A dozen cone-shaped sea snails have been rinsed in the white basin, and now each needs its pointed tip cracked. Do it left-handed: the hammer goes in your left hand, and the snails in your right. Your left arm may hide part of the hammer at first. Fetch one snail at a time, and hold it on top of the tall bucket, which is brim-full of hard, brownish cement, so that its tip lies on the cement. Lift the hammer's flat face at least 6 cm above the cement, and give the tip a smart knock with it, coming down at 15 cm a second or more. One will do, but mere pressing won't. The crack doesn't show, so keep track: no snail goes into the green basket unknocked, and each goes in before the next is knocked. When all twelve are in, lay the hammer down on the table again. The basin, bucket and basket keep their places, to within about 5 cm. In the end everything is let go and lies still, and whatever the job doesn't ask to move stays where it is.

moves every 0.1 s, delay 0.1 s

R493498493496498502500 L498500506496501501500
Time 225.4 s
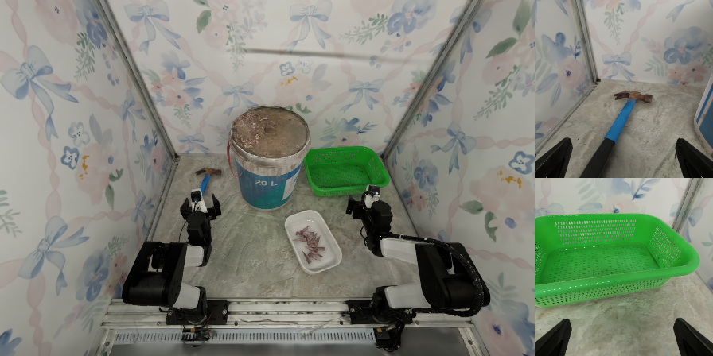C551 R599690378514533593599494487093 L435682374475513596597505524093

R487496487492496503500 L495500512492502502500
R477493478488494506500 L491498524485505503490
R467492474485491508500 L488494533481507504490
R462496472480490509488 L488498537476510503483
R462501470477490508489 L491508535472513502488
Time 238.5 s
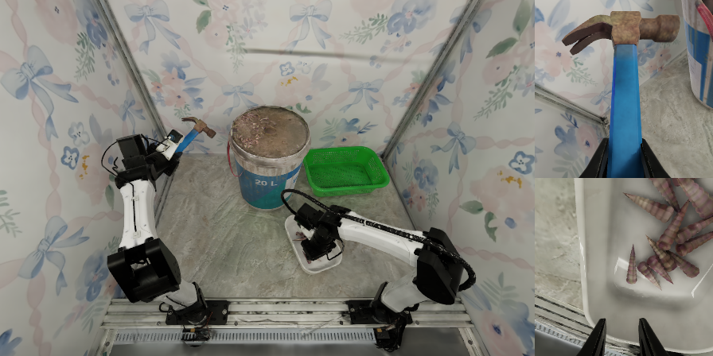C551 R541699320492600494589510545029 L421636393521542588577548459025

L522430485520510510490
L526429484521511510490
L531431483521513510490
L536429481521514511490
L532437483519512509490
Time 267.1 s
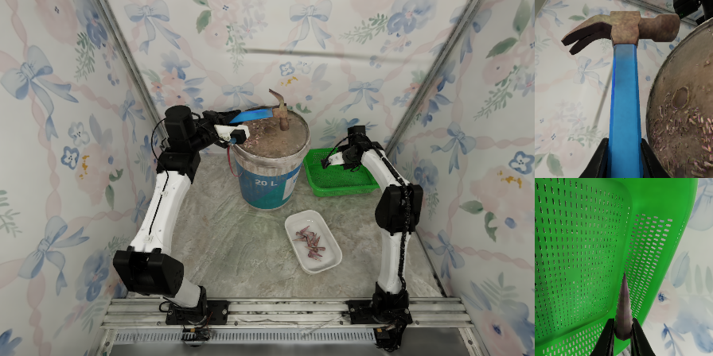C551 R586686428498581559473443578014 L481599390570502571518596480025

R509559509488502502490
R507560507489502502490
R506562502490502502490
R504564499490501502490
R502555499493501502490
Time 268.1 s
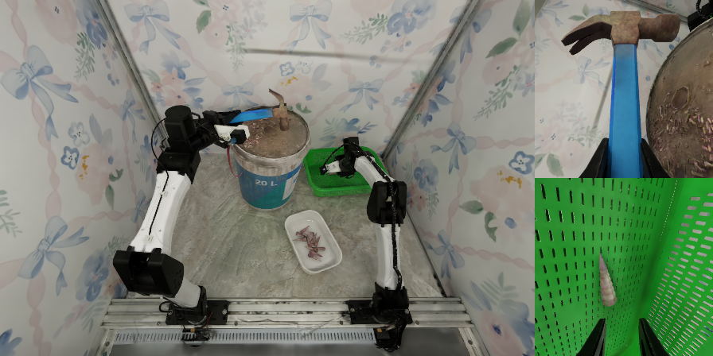C551 R590709435498585553477448582029 L481599390570502571518596480025

R499529491493500501500
R499529491493500501500
R499517490493500501500
R499499490494500501500
R496467483494506504500
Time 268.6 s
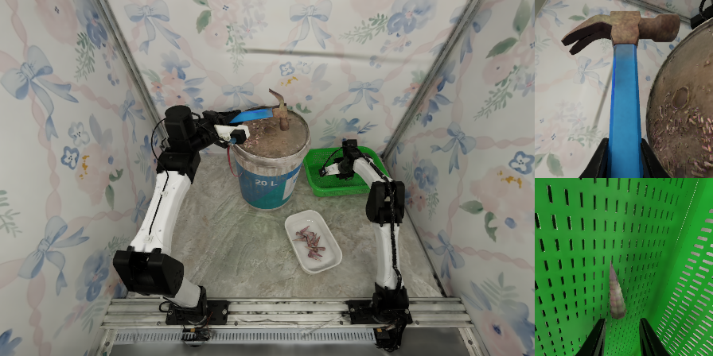C551 R590714434498587550477451584030 L481599390570502571518596480025

R493440477494511508500
R489425465494515510500
R491432470496512508500
R486427462496512508500
R481434452495513509500
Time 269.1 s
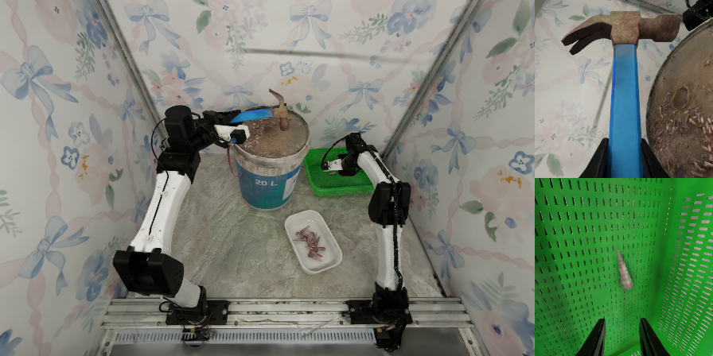C551 R589699425497590543494457590030 L481599390570502571518596480025

R477437439492515510500
R481450450494511508500
R483457456496510507500
R485470458495509506500
R485476451492509506500
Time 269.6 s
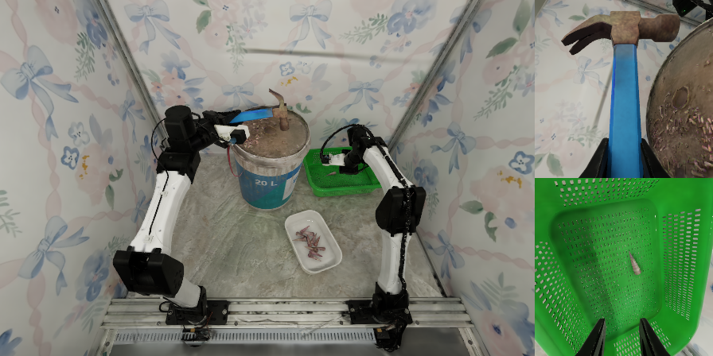C551 R583684410495593537511464593030 L481599390570502571518596480025

R481473450494508506500
R479469449496508506500
R479470449496508506500
R478475450496508506500
R478481450495507505500
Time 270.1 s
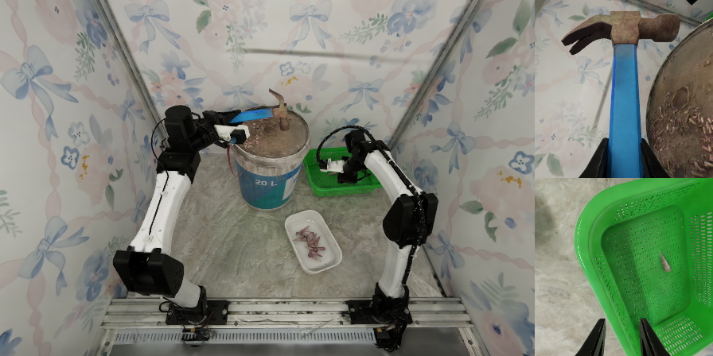C551 R576679393492595530523472593030 L481599390570502571518596480025

R478486450495507505500
R476489452495506504500
R475492453495506504500
R475493454495505504500
R474498456495504504500
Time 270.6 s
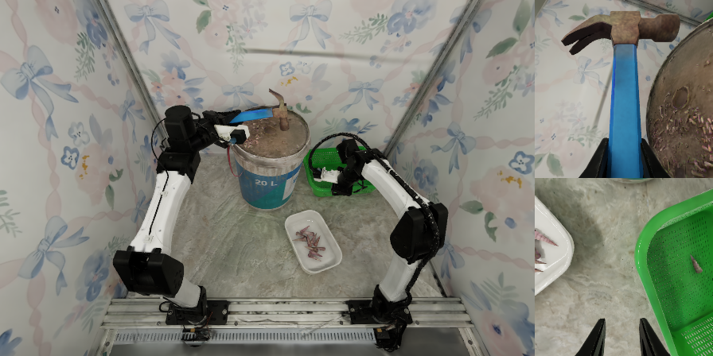C551 R567680378490597523529480594030 L481599390570502571518596480025

R473500458495504504500
R472501460496504504500
R470503465497503504500
R469505469497503503500
R469506472497503503500
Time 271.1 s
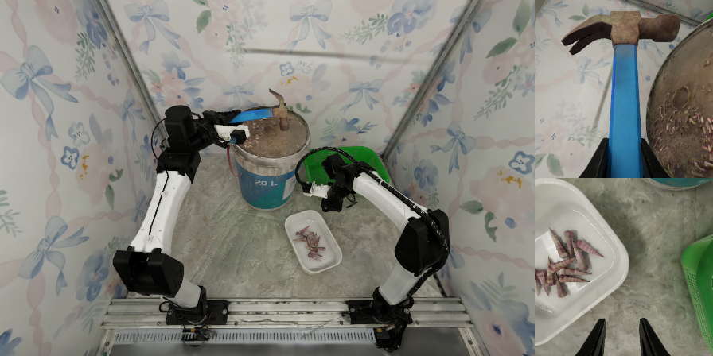C551 R556685362489598514532490594030 L481599390570502571518596480025

R467508474497503503500
R467511476497503503500
R468512479497503502500
R477509486498503502500
R481511490497503501500
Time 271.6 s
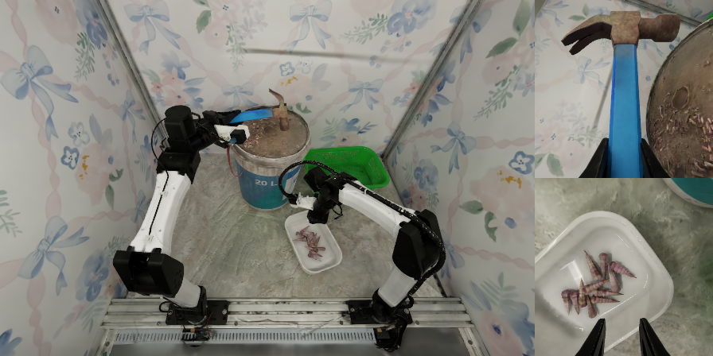C551 R542692353488599509533496594030 L481599390570502571518596480025

R485512491497503500500
R484512491497502500500
R485511490
R487508492498501500500
R490505493
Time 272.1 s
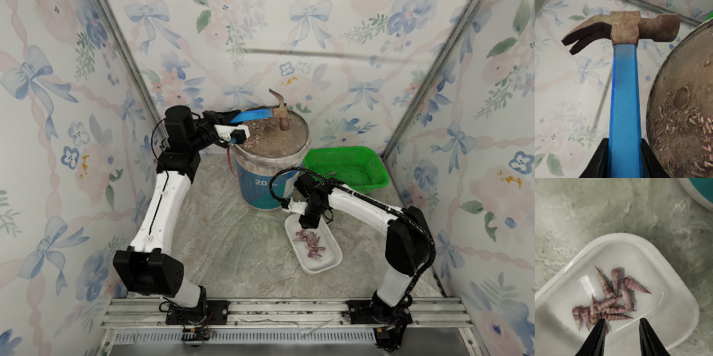C551 R537697351488599506536498593030 L481599390570502571518596480025

R491504494498501500500
R492503494
R492503494
R493502495499500500500
R494503495
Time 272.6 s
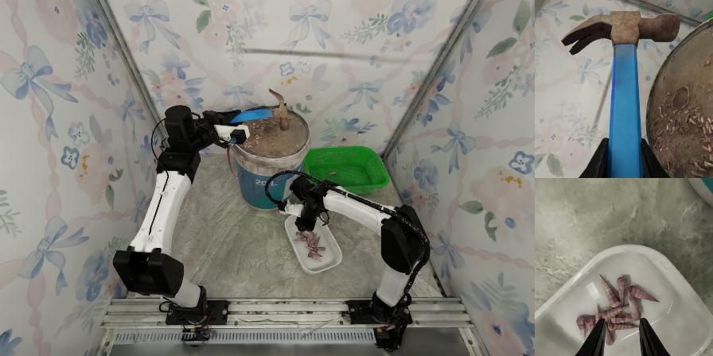C551 R534699350488599505538500593030 L481599390570502571518596480025

R496501495
R498499496
R498498496
R499498496
R499498495
R499498495
R499498495
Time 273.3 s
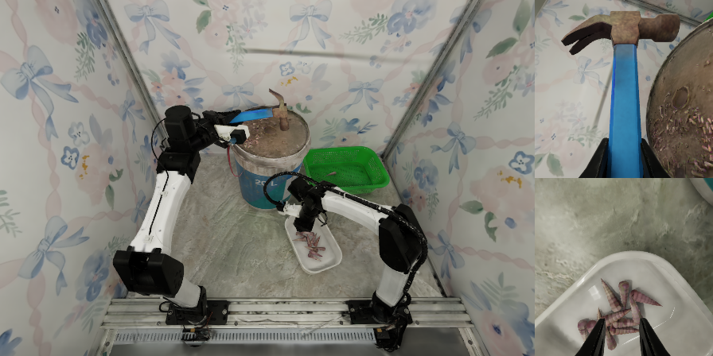C551 R533700350488599505538500592030 L481599390570502571518596480025

R500498496
R501498497
R502498498
R502498498
R501498499
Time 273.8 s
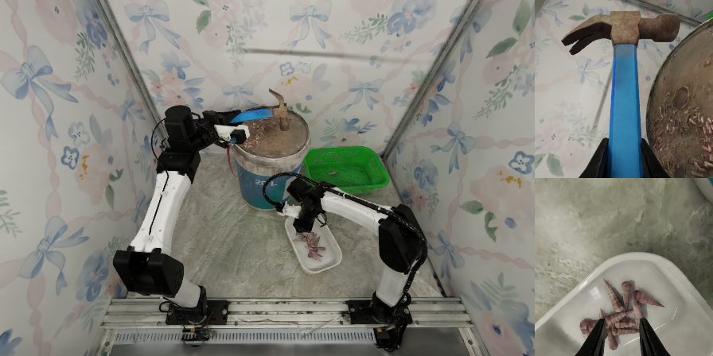C551 R533701349488599504538500593030 L481599390570502571518596480025

R501498500
R500498500
R500498500
R500498501
R500498501
R500498501
R500498500
R500498500
R500498501
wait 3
R499504503
R498508506
R498522507
R498533507499499500500
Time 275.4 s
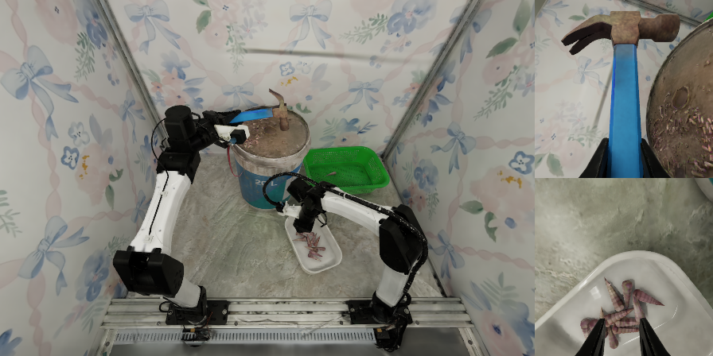C551 R533700349488599505538500593030 L481599390570502571518596480025

R498536507
R497537506
R497533507
R498530507
R498527506
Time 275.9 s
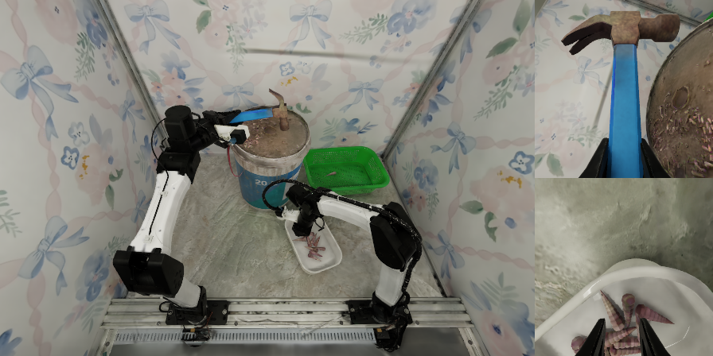C551 R533710349488599503537501593030 L481599390570502571518596480025

R498524506
R499522505
R499521505
R500521504
R500521503
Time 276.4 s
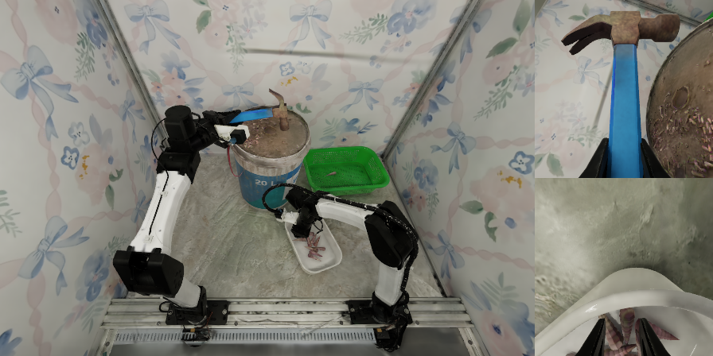C551 R532714350487599504537501593030 L481599390570502571518596480025

R501522503
R501519503
R501516502
R501514503
R502513502
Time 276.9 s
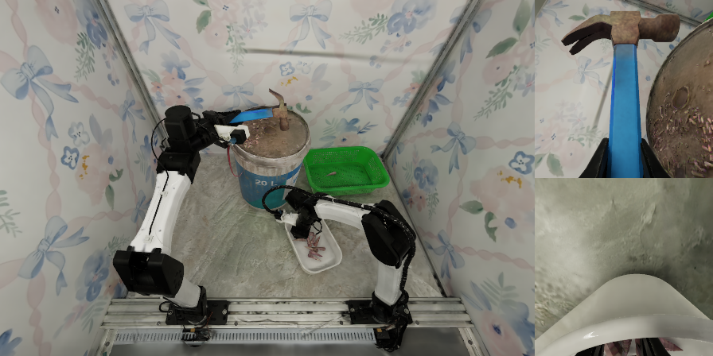C551 R532716350487599505537500593030 L481599390570502571518596480025

R502513502
R502513501
R502512501
R501508500
R501504501
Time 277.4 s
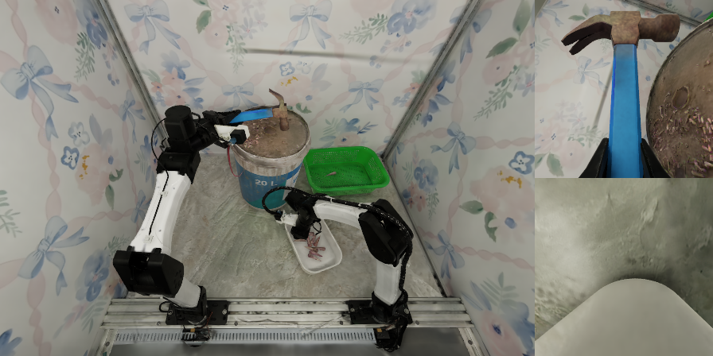C551 R532718350488599504537501593030 L481599390570502571518596480025

R501504501
R500504500
R500504500
R500504501
R501504501
R500504500
R500504500
R500503501
R501503501
R500503500500500499470
R500504500500500499470
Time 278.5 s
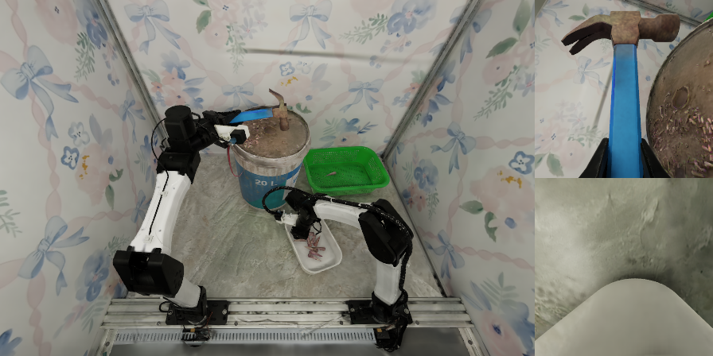C551 R532718351487599505537500593014 L481599390570502571518596480025

R500503497499500499487
R501503497499500499487
R501503497499500499487
R501493497
R501482497
R501471497
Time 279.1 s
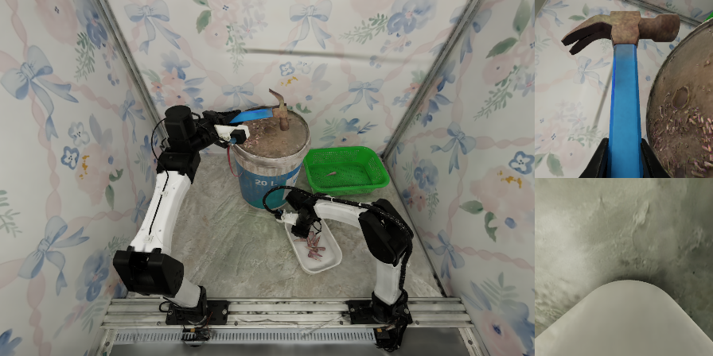C551 R532718351487599505537500593014 L481599390570502571518596480025

R500460498
R499462500
R499468500
R500474499
R499475499
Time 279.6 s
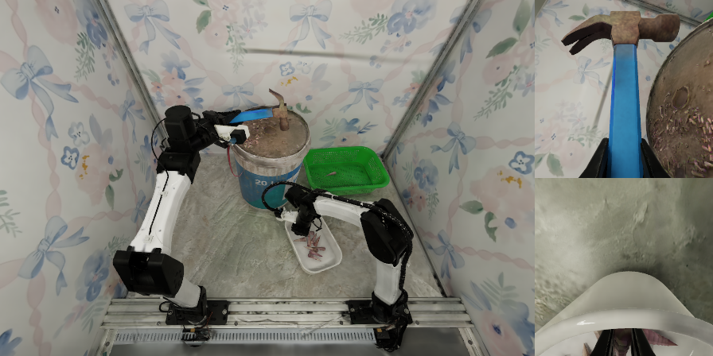C551 R533715351490599502537502593014 L481599390570502571518596480025

R498475501503500502490
R497475502503500502490
R497476503504500502490
R497482502503500502490
R499492500
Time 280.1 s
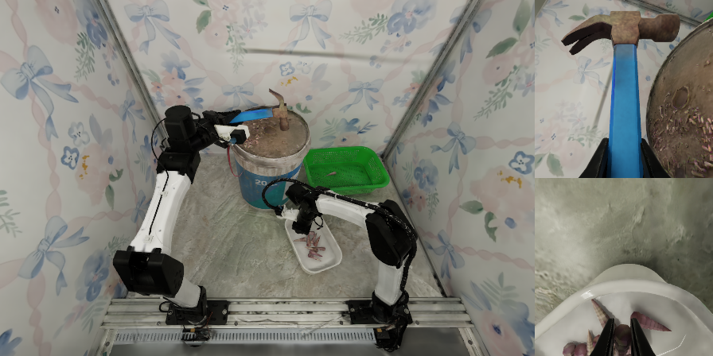C551 R532708351488599504537501593014 L481599390570502571518596480025

hold
R500504499
R499503500
R499503500
R499503500
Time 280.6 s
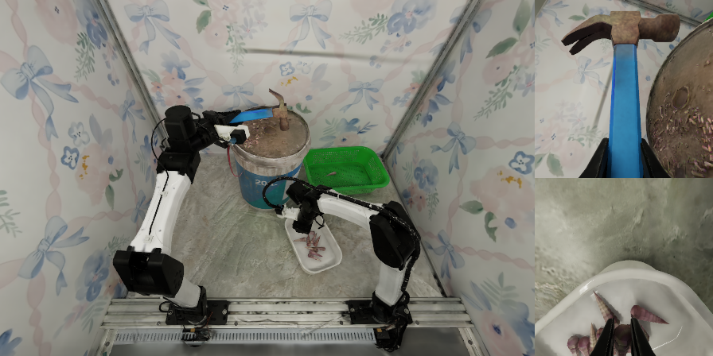C551 R533708351488599504537501593014 L481599390570502571518596480025

R499503501
R500503501
R500503501
R500503501
R500503501
R500503501
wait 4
R501489497
R503479494
R506458486504508504490
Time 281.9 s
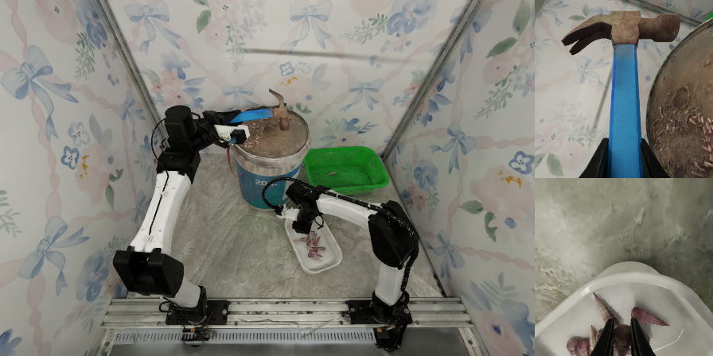C551 R532708351489599504536501593014 L481599390570502571518596480025

R510439479507515507490
R513425473509520511490
R516426470508523512490
R519437471505525511490
R521446472502526511490
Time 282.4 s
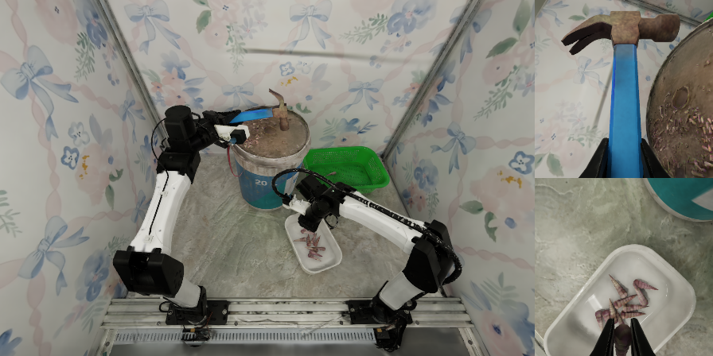C551 R534680345476595521555496584014 L481599390570502571518596480025

R522450478500527511490
R522448485501527512490
R519446495502527513490
R518446503503528514490
R518449510502528514490
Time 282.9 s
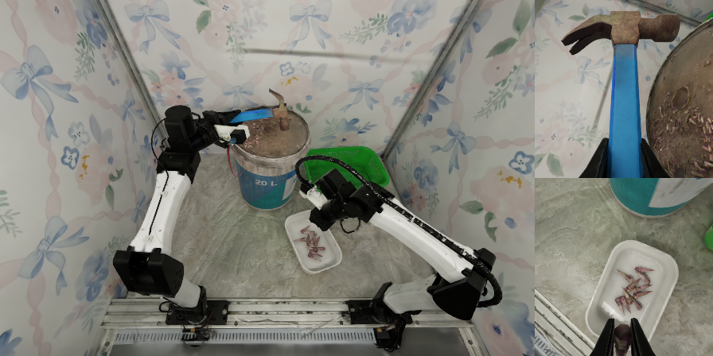C551 R539660340469589532577504564014 L481599390570502571518596480025

R518452515502528514490
R516453519502527514490
R513455522503527514490
R509459526502526515490
R507462529502526515490
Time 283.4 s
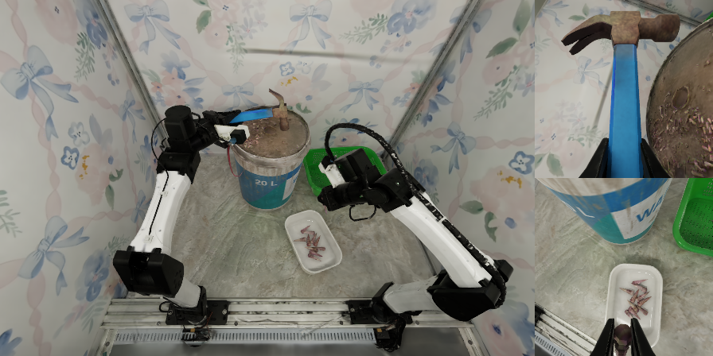C551 R543641349465581547591518537014 L481599390570502571518596480025

R505463532502525516490
R503461535502525517490
R501462538503524519490
R499463540503524519490
R497467540503523519490
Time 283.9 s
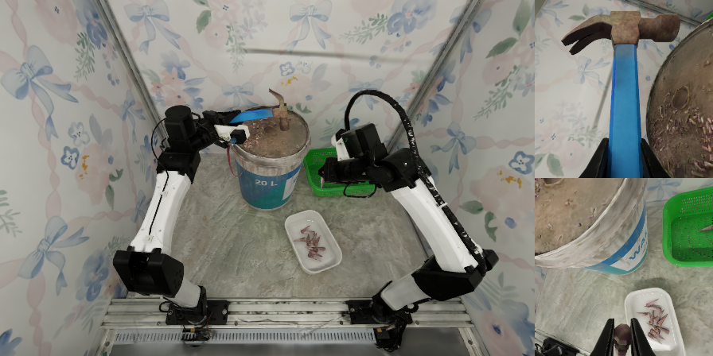C551 R542626363465573559592536511014 L481599390570502571518596480025

R494468541504521520490
R494474541504520519490
R493475543504519519490
R489477545506517520490
R487480547507517521490
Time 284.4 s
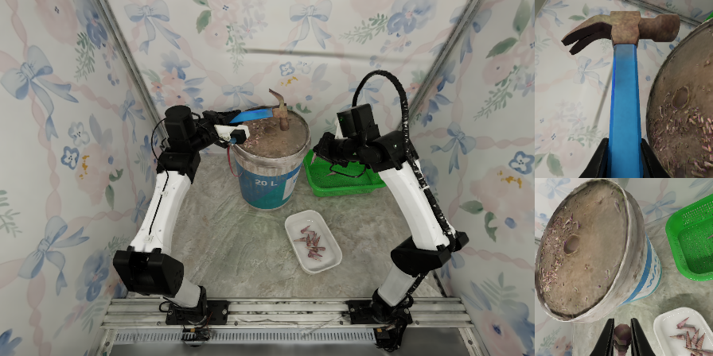C551 R538619377464565567584553493014 L481599390570502571518596480025

R486487546506516521490
R484488548507515522490
R485495544508513520490
R487499538508511518490
R489502532508509514490
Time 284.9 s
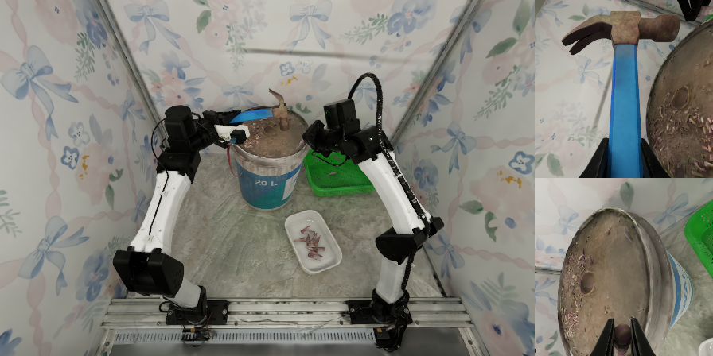C551 R531623394464557574569570480014 L481599390570502571518596480025

R492495526509507513490
R495491522509506511490
R498491516507505508490
R500494510506504505490
R502498508505503504490
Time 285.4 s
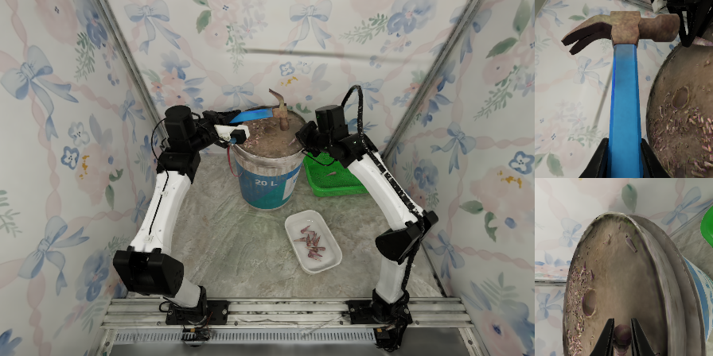C551 R527625400462550578561577480014 L481599390570502571518596480025

R503501508504503503490
R504503505503502501490
R503506504
R504509503
R505510502
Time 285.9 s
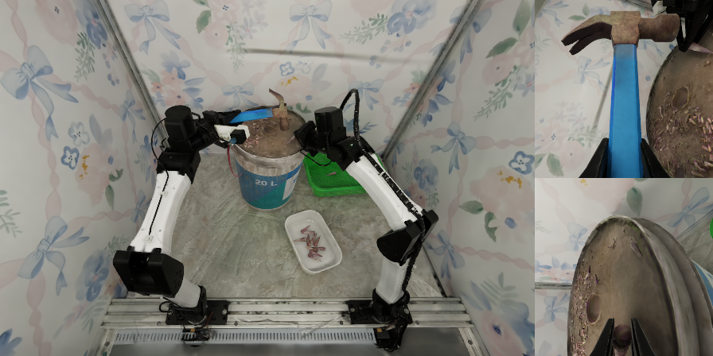C551 R526625402461546580557580482014 L481599391570502571518596480025

R505510501
R505510501
R505510501
R506510501499502498490
R505510501499502498490
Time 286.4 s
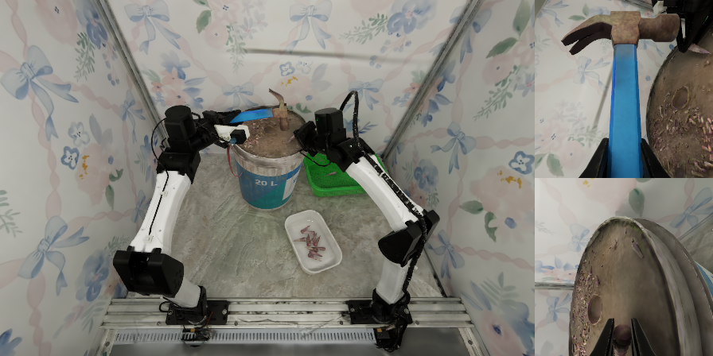C551 R526625402461544581556581483014 L481599391570502571518596480025

R505509500499501497490
R505509500498501497490
R505509500498501497490
R505509500498501497490
R505509500498501497490
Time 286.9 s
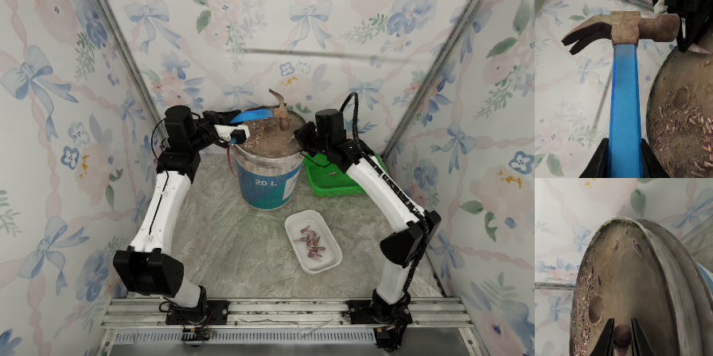C551 R526625402460543581556582484014 L481599391570502571518596480025

R505509500497501497490
R504509500497501497490
R504509500497501497490
R504508500498501497490
R504507501498501497490
R504507501498501497490
R504507501498501497490
R503507501498501497490
R503507501498501498490
R503507501498501498490
